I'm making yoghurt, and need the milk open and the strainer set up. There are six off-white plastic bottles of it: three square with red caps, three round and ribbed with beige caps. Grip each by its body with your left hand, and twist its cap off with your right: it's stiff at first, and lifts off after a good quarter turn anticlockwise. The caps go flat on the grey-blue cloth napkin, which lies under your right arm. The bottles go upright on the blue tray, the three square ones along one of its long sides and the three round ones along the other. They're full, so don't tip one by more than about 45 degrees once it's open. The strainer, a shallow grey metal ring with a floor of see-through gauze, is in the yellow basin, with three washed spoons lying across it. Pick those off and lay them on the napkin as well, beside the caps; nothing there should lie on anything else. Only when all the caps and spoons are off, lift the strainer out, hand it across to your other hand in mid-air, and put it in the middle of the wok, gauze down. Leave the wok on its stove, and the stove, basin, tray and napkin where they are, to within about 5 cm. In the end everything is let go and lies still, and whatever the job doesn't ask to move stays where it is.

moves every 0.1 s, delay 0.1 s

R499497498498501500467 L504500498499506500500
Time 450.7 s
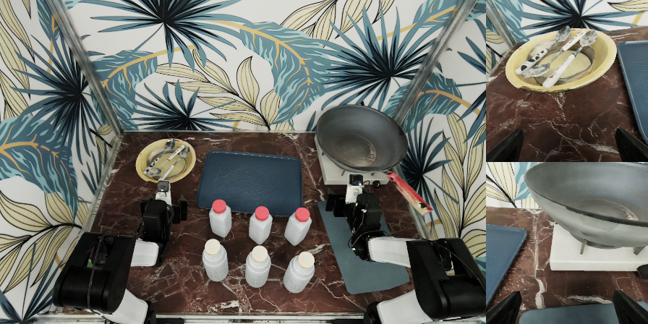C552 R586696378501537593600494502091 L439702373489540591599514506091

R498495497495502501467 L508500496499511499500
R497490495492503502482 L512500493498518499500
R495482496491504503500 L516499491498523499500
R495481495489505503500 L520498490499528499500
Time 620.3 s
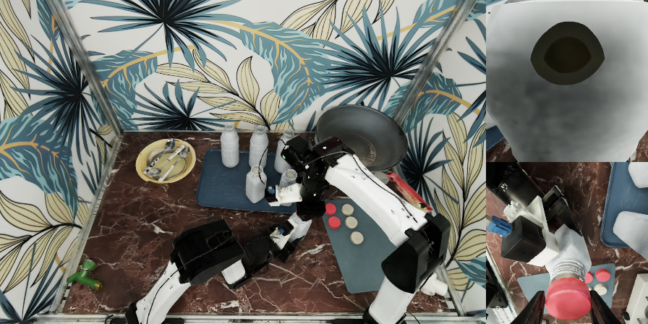C552 R545674345502600499503501600044 L546707347579514560561501421048

hold
R509501501
R519501500
R531503500500501499490
R538503499501502499490
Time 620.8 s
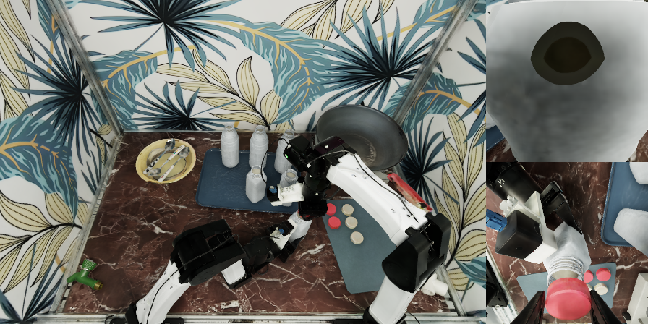C552 R548675346502600497503503600044 L546707347579514560561501421048

R538503501503506500490
R537507504503510501490
R531512508504515501490
R526516510504519501490
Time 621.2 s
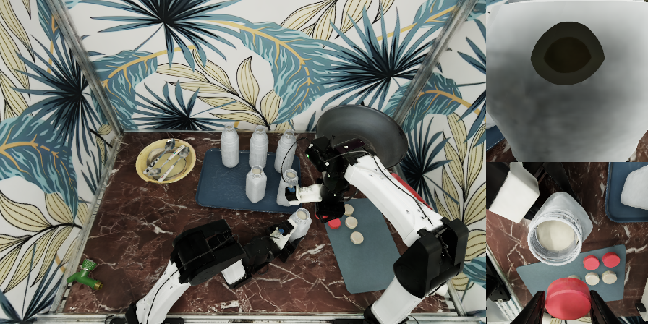C552 R561678346503600495513505599044 L546707347579514560561501421048

R522520509504521501490 L502488501502500496490
R521522509505524501490 L503478502504499493490
R518523505505523501490 L504463503505500491490
R517522504506522501490 L503449503507501489490
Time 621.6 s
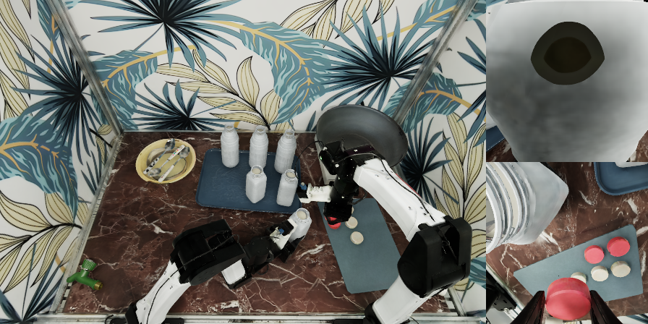C552 R569686348503600493532506594044 L546707347579513560561501421048

R513517503506518501490 L503442503507502488490
R514519501507517501490 L496439504507503489490
R517522498507516501490 L488445505506504492490
R519527495506516501490 L475460510504502496490
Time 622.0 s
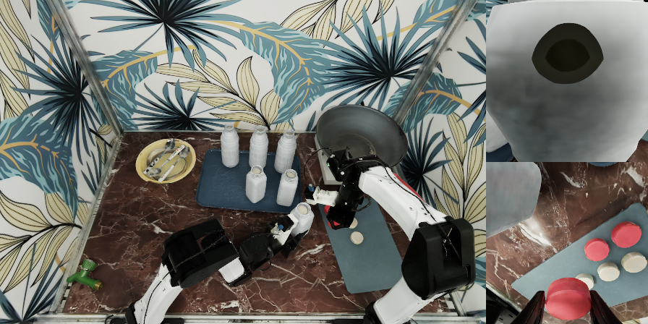C552 R575694347503600493548505587044 L547695347581504559559499419048

R518529496506515501490 L467474514
R514531499507512501490 L464485515502500501490
R511533501507510501490 L465491513
R506535505507507501490 L466491511502501501490
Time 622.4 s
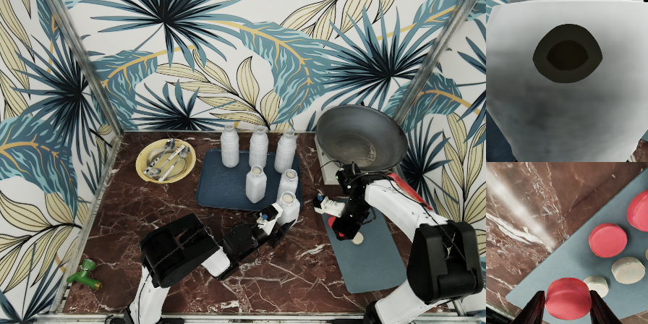C552 R581705343502600492559506580044 L535689352579502561561499421048

R502536508507505501490 L466489509503501500490
R500525509506503501490 L466487509504500500490
R499516507505502500490 L465485510505500499490
R500506507505502500490 L465484512506499499490
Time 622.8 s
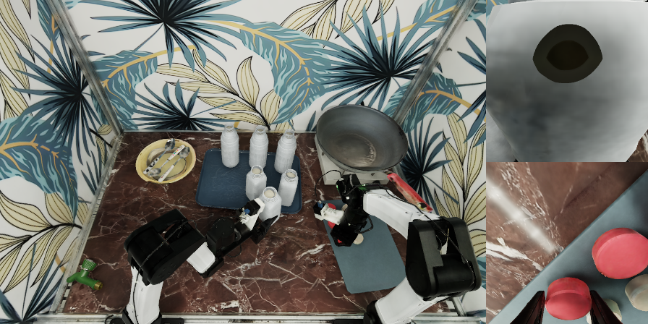C552 R582714343501600494562504579044 L523691356578507563563499422048

R500503504504502500490 L465483513507499498490
R501503500502502500490 L467483514508498498490
R501503498 L468484514508498499490
R501502498 L469484517508498499490
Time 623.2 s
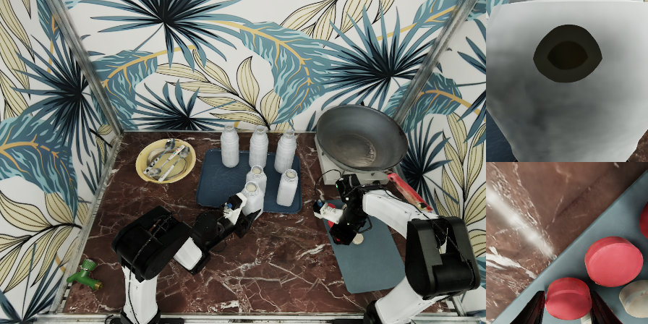C552 R582715344501600497562502578044 L510692362574508567567499426048

L470484519508498499490
R500498501 L472486524507498499490
R500498501 L475488526507498500490
R500498501 L479492530506498501490
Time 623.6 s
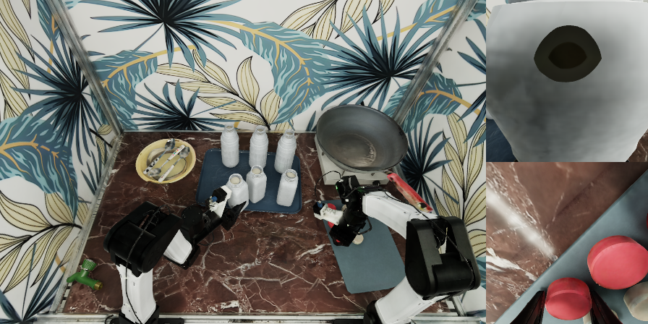C552 R582716344501600497563502577044 L497691369569506572572500431048

R501498500 L482495534506498501490
L485503537504499502490
L486509537502499502490
L491516535
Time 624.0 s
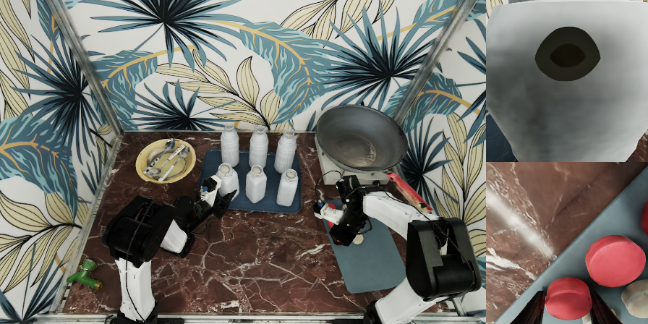C552 R582715344500600498563501577044 L491691379566504575575502434048

L497520531501502502490
L501518521500503502490
L502516511500503502490
L502512505500502502490
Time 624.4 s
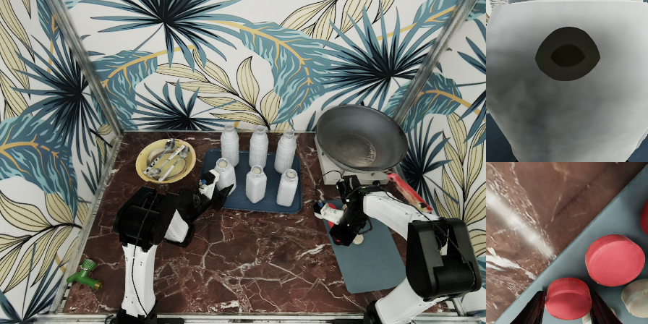C552 R582715344500600498563501577044 L489698387565506575575501434048

L501508504
L500509504500501502490
L500507504500501502490
L500508504
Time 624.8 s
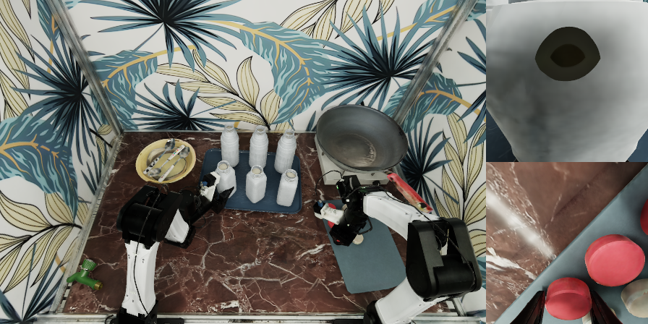C552 R582715344500600498563501577044 L489702387566509575575500434048

L500508504500501502490
L500510504499501503490
L500508503499501503490
L500509503498501503490
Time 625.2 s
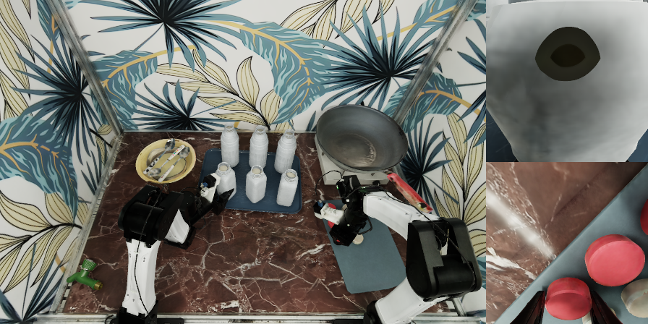C552 R582715344500600498563501577044 L489704386566511574575499434048

L500510503498501502490
L500509503498501502490
L500507503
L500506503
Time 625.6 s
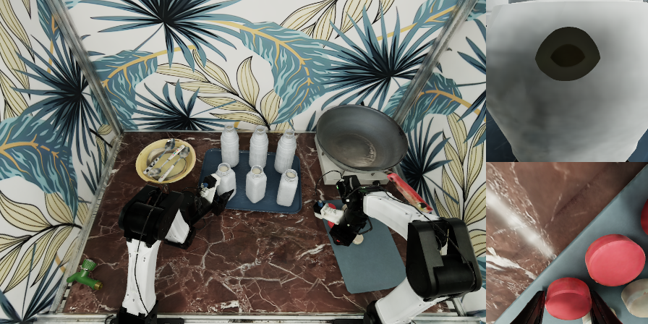C552 R582715344501600498563501577044 L489705386566512574575499434048

L500505504
L500505504
L500504503
L499504502
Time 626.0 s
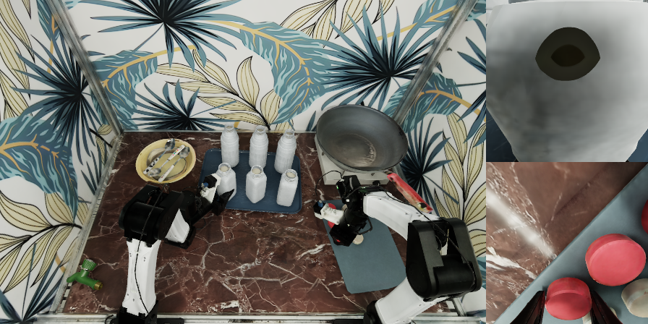C552 R582715344501600498563501577044 L489706387566512574575499433048

L499504501
L499504500
L499504500
L499504500
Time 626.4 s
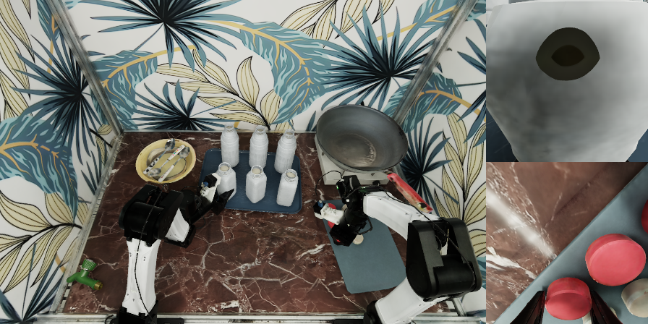C552 R582715344501600498563501577044 L489706387567512573574500433048

L499503500
L499504500
L499503500
L500503500
L500503499
L499503500
R499499500500500500515 L499502500499500500527
R500498500500500500515 L500501500499500500527
R500489500500500500514 L493498493496500503524
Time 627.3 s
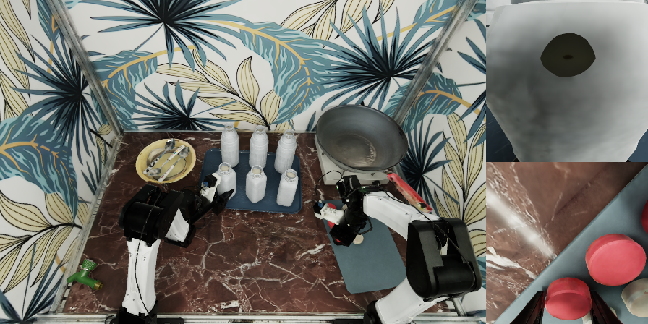C552 R582715344501600498563501577057 L489705388567511574574500433073

R499480501 L488499483493501505500
R499467503502501501500 L480498473490501507500
R499457508504502501500 L477495466488502509500
R499454509506504503500 L473498468487502509500
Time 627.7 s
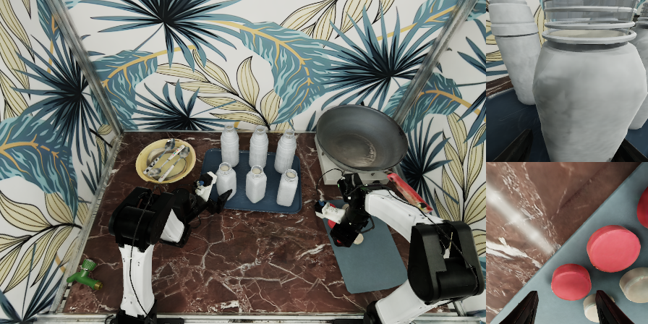C552 R582710344501600497563502577058 L484701385565515574575502434073

R499455508507507504500 L470502470485501509500
R499458508509510506500 L467506478484499508500
R498458510511513508500 L467510481482498508500
R497457514514515510500 L468511485481497507500
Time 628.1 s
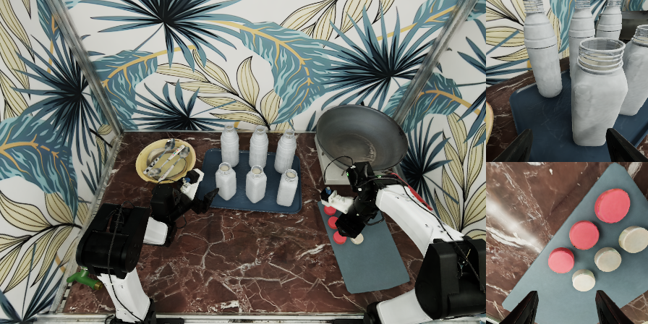C552 R583697346499600506567497574058 L473693381561522576577505437073

R496456517516516512500 L468510488481496507500
R495456520517516513500 L469506493482496507500
R495456521518517513500 L469503496482495506500
R495455523519517513500 L469502496482495506500
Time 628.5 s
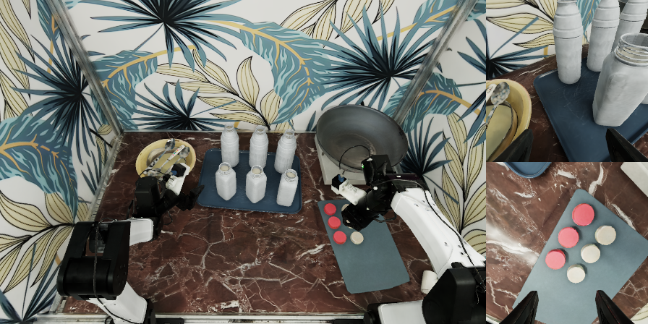C552 R584686349492598520578493563058 L460690382553533578582504443073

R495454524520517513500 L469503496481495506500
R495451527521517513500 L468504496480494506500
R495450528522517513500 L468503496480494506500
R496449529523517513500 L468504497480493506500
